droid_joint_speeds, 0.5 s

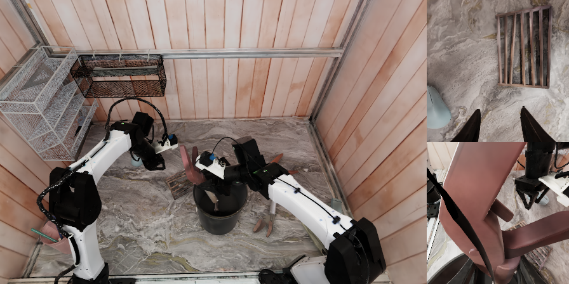R joints 30 78 61 -22 -42 -31, 264 -23 230, 15 87 -48, 99 -16 2, 44. L joints -15 114 100 -62 14 44, 409 148 120, 14 -29 -95, -88 -48 1, 46. Camera -120 -57 884, 64 -1 -77, -2 -100 -1

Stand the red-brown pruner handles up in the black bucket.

[0.00, 0.00, 0.00, -0.01, 0.00, 0.01, 0.28, 0.00, 0.00, 0.00, 0.00, 0.00, 0.00, 0.50]
